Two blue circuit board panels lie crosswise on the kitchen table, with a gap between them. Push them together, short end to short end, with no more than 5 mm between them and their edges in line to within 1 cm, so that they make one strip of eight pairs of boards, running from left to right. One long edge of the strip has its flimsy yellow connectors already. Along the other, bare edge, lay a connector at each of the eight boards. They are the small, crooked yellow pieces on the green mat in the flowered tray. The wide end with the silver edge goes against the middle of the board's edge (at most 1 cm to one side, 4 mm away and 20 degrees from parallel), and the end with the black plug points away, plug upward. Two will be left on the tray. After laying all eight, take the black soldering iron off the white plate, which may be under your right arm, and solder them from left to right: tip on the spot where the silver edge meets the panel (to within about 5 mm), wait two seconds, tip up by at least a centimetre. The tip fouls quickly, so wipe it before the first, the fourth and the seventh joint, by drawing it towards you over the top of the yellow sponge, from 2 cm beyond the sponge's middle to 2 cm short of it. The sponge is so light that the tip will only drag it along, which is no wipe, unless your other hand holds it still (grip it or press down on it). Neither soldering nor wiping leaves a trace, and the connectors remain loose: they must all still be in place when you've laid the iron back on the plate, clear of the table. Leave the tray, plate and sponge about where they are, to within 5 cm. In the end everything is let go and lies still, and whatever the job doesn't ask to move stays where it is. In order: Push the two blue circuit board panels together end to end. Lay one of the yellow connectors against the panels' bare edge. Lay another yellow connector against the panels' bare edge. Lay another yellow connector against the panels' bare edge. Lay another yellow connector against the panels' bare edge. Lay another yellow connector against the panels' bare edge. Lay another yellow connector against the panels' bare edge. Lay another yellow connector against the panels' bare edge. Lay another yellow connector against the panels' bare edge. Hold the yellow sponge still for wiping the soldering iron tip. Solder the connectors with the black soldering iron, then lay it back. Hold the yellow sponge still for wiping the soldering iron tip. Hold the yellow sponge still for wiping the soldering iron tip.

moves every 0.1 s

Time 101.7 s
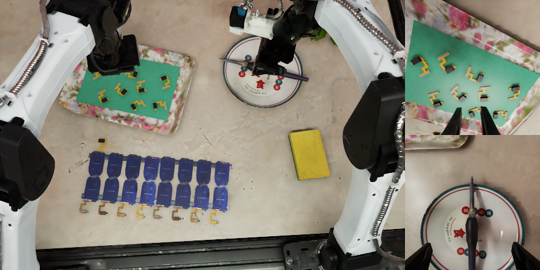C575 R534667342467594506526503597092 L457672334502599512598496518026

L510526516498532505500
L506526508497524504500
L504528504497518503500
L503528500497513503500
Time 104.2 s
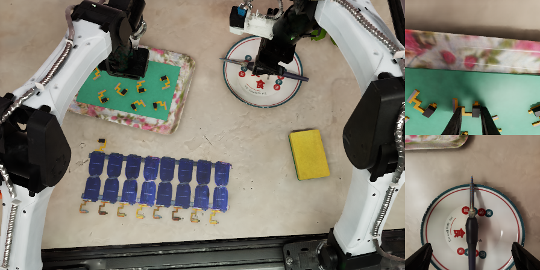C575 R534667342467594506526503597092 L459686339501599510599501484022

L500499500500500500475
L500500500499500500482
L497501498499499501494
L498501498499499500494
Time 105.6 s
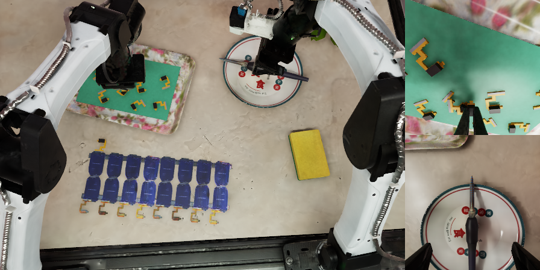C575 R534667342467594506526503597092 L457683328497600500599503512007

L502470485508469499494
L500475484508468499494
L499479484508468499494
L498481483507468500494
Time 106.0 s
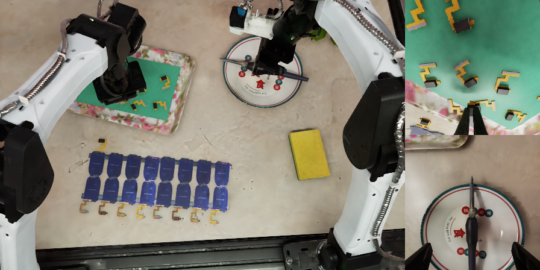C575 R534667342467594506526503597092 L457681321496600499593504536007

L499479484508468500494
L499479485508468500494
L498480483508468500494
L498481482507468501494
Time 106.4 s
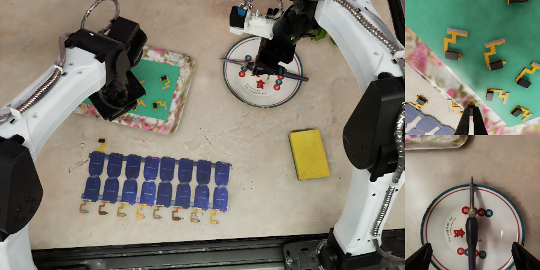C575 R534667342467594506526503597092 L457680312494600498577506564007

L497482481507468501494
L498482481507468501494
L497483480507468501494
L497484480508467502494
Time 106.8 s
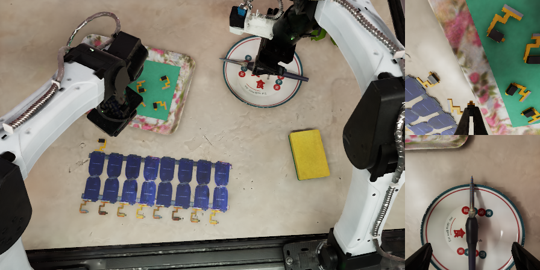C575 R534667342467594506526503597092 L456680304492600496555508583007

L496487480507467502494
L497494483507467502494
L497499487507469502494
L497498493507476501494
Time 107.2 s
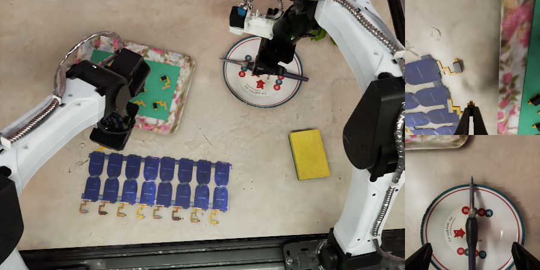C575 R534667342467594506526503597092 L455682297489599495530508595007

L498499499507479501494
L500498503508481501494
L500498504507482501494
L500498503506486501494
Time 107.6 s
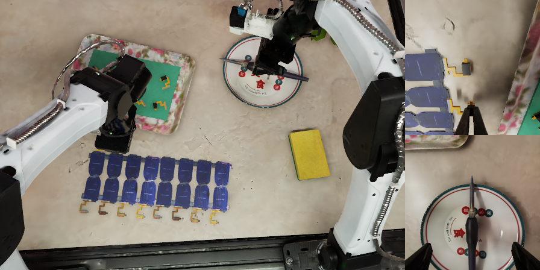C575 R534667342467594506526503597092 L455684296489599496513505599007

L499499502505490501494
L498501501503494501494
L498501500503496502494
L498501500502498502494
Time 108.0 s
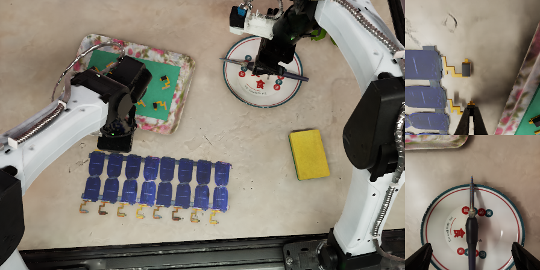C575 R534667342467594506526503597092 L455685297489599498507503600007

L498503498
L497503497
L497503497
L497501498
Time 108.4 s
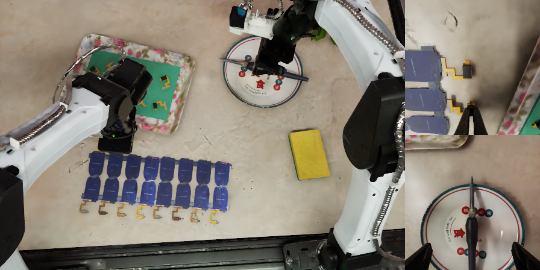C575 R534667342467594506526503597092 L455686297489599498507503600007

L498500499
L498499498
L497499498
L497499498
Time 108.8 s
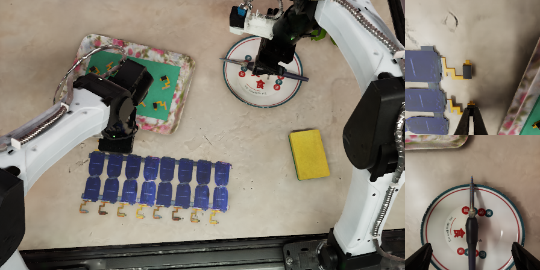C575 R534667342467594506526503597092 L455687296488599498507502600007

L498499499
L499499499
L499498499
hold
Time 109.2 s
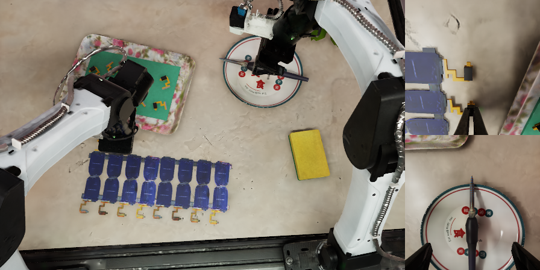C575 R534667342467594506526503597092 L455687296487599498506503600007

hold
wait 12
L500499500
L500500499
hold
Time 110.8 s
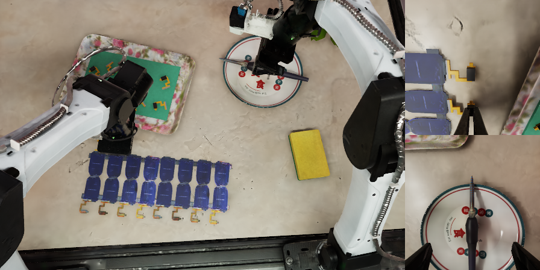C575 R534667342467594506526503597092 L455687296487599498506503600007

hold
hold
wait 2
L501500501501500499515
L501500501501500499515
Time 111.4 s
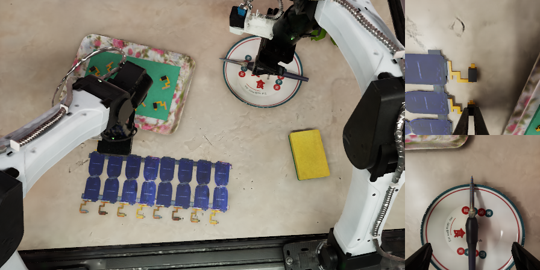C575 R534667342467594506526503597092 L454687295487599498506503600015

L501500501501500499512
L501500502
L501501502
hold
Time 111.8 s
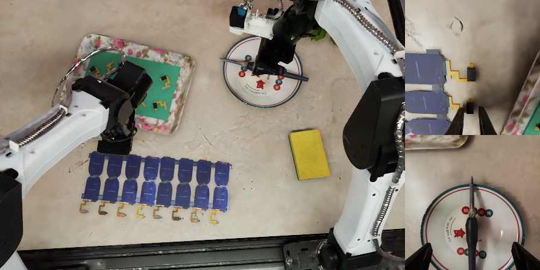C575 R534667342467594506526503597092 L455687296488599499506502600021

L500493500
L500486500
L500475499
L500465499
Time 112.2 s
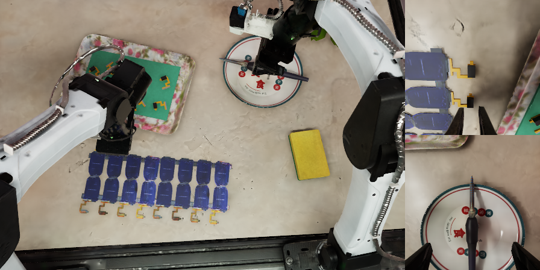C575 R534667342467594506526503597092 L455684296488599499506501600021

L505469504498508499505
L507477507496516499506
L510488509495522500500
L511497509493526500500
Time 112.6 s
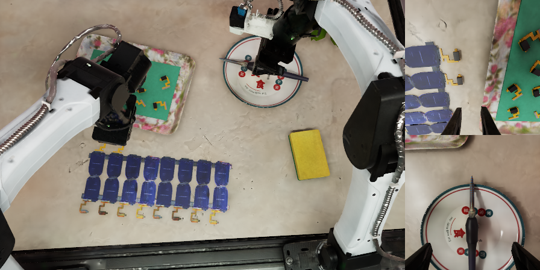C575 R534667342467594506526503597092 L458674300491600504519498598026

L511505509492528501500
L512509509492529501500
L512509510492529501500
L514507511493529500500
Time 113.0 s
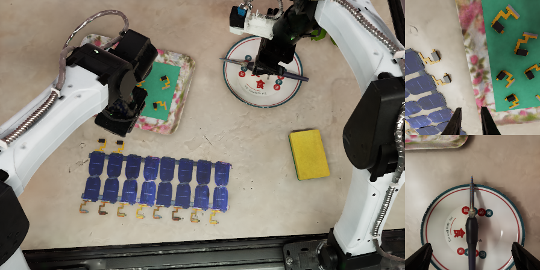C575 R534667342467594506526503597092 L461673305493600502544501590026

L515508512494530500500
L514509511494530500500
L514509511494530500500
L515509512494530500500
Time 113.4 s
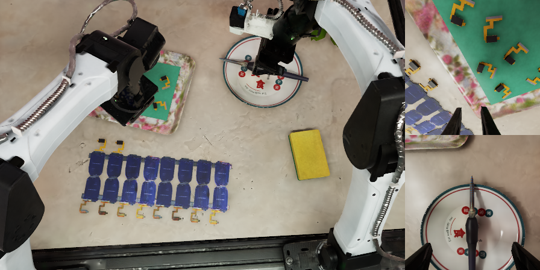C575 R534667342467594506526503597092 L466673310495600502566501575026

L515509512494530500500
L515510511494531500500
L515512510495531500500
L514514510495531500500
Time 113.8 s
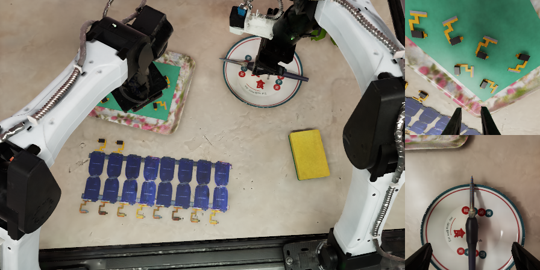C575 R534667342467594506526503597092 L470673315498600502584501554026

L513518509495530500500
L513521509495530499500
L509525504496524500500
L506526501496518500500
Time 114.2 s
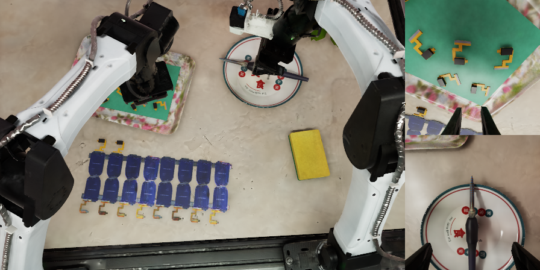C575 R534667342467594506526503597092 L473676318499600500595500531026

L504525500497513500500
L504523501498509500500
L503525500498506501500
L503525501498503501500
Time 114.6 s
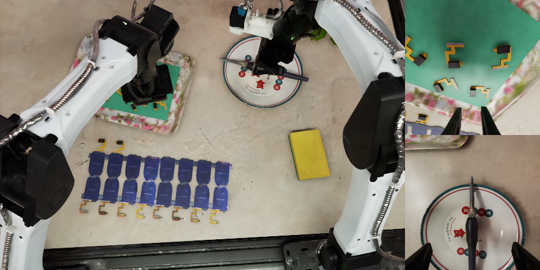C575 R534667342467594506526503597092 L473678318500600500597500524026

L503525500498502501500
L503524500498502501500
L503524500497502501500
L503522500
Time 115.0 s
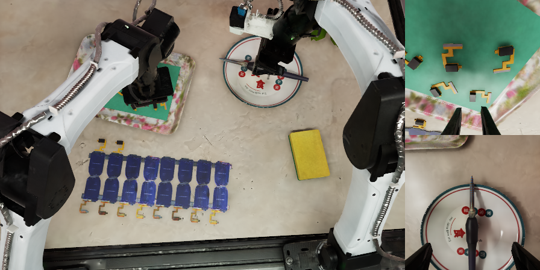C575 R534667342467594506526503597092 L473680318500600500597500523026

L503521500
L503518500
L503516500
L502516500
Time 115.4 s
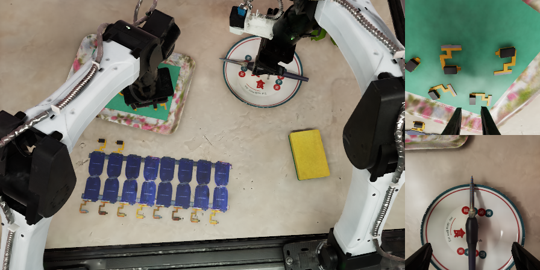C575 R534667342467594506526503597092 L473681318500600500597500523026

L502516500
L502514500
L502508500
L502501502
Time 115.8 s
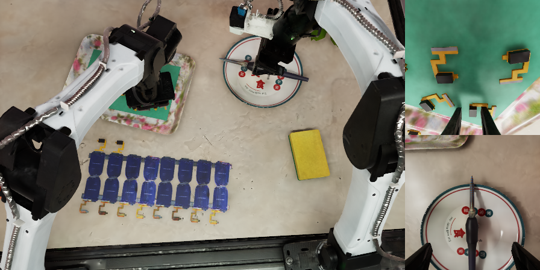C575 R534667342467594506526503597092 L473686318499600497598502522026

L502498502
L502498502
L502498502
L501498502
L500498501
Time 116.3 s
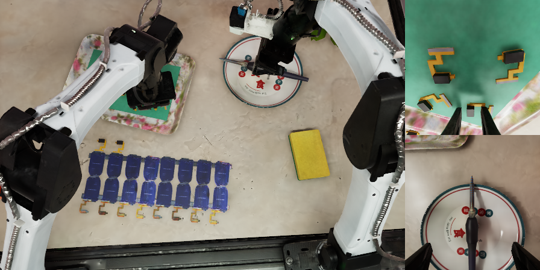C575 R534667342467594506526503597092 L474686318499600498598501522026

hold
hold
hold
L499499500501500500474
L499499500500500500474
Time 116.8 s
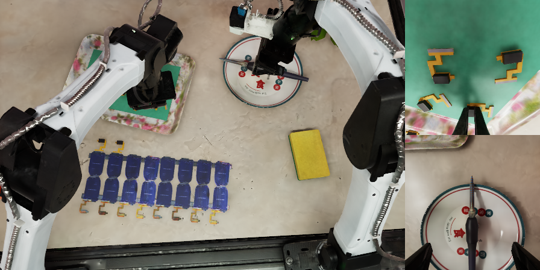C575 R534667342467594506526503597092 L474686318499600498598501522008

L499499500500500500491
L499499499500500500494
L499499499500500500494
L499499499500500500494
L499493499
L499486499
L499479498500505500494
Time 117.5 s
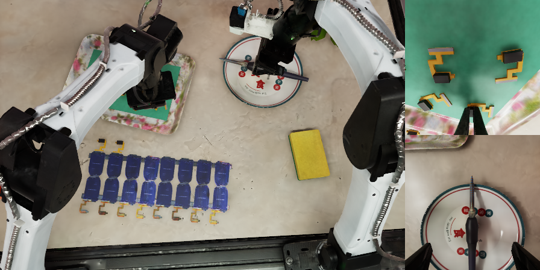C575 R534667342467594506526503597092 L474685318499600498598501521007

L499471498501510500494
L498472495501518500494
L496474491501523500494
L495476489501527499494
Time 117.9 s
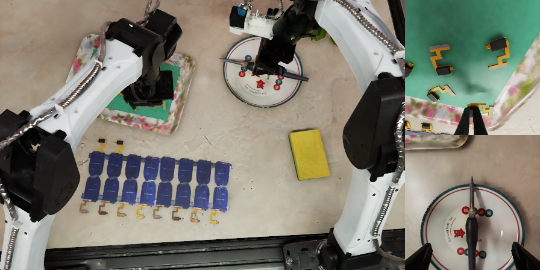C575 R534667342467594506526503597092 L474681317499600497600501505007

L494479486501529499494
L494484484501530500494
L495488484501530500494
L497490486502531499494
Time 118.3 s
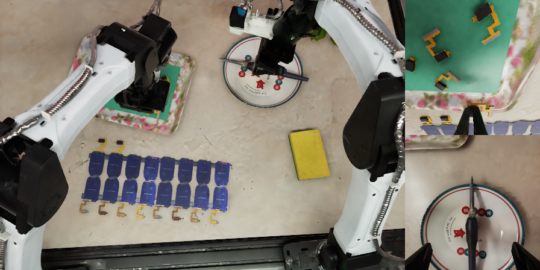C575 R534667342467594506526503597092 L471678312498600496598501478007

L498490488503531498494
L498490489503531498494
L498490490503531498494
L499490490503531498494
